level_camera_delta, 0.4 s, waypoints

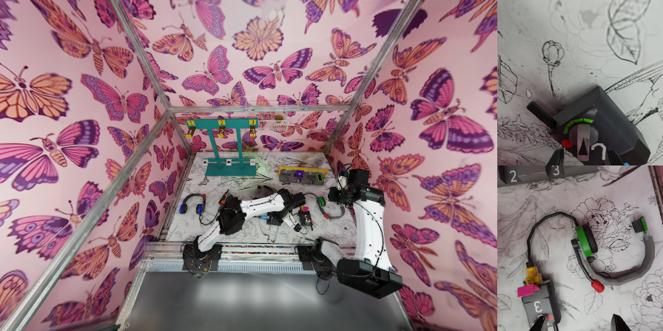R 416 655 319, 11 91 41, 96 0 -27, 43. L 157 803 267, 3 100 2, -74 3 -67, 28. Camera 872, -2 78 63, 100 2 0

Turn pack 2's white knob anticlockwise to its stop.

R500500500500500500501 L497519502499500502502
